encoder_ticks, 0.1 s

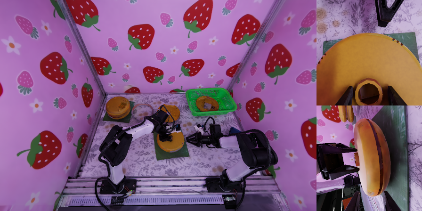R joints 6 94 26 15 -68 41, 256 -129 65, 16 94 -31, -6 -30 -95, 33. L joints -38 105 69 -31 26 44, 276 -8 72, 1 -57 -82, -100 -3 1, 49. Camera -118 77 874, 64 -1 -77, -1 -100 0
2112,3114,2341,2219,1274,2511,33,1613,3238,2834,1699,2339,2551,49

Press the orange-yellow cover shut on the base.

2112,3114,2341,2219,1274,2511,34,1615,3247,2826,1719,2343,2558,49
